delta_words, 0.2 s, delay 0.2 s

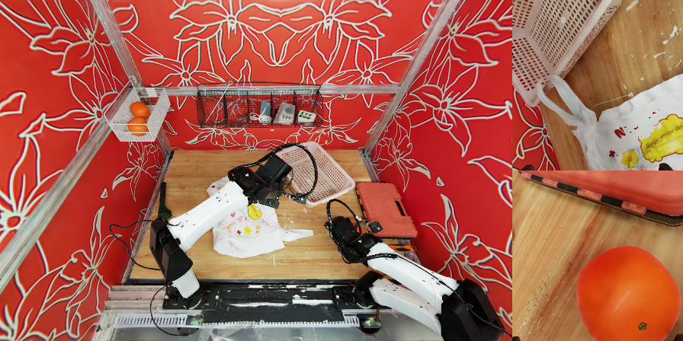R 373 801 346, 44 67 60, 47 40 -79, 88. L 72 623 427, 32 80 51, -28 59 -76, 68. Camera 875, -1 77 64, 100 1 0

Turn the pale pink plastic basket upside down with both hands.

R left 4 up 69 away 20 tipnear 1 cw 1 tipleft 17 close 20 L right 88 down 62 away 8 tipaway 12 cw 23 tipleft 29 close 7
